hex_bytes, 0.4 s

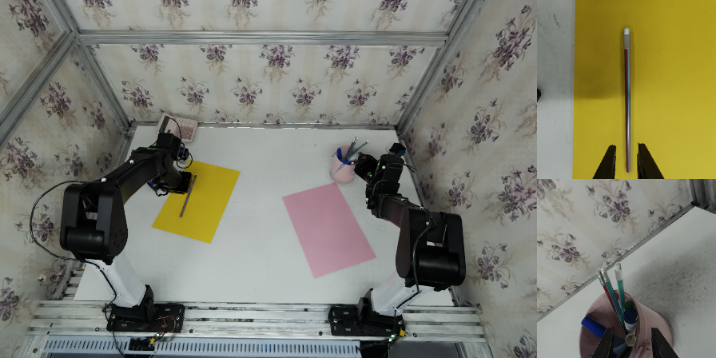R 323 733 580, 2 38 93, 79 57 -25, 30. L -283 801 508, 4 97 24, 99 0 -15, 15. Camera 868, 0 82 57, 100 -1 0

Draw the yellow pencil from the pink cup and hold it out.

80080080080D7F0800AB38027F57E97FF80C7FFD18
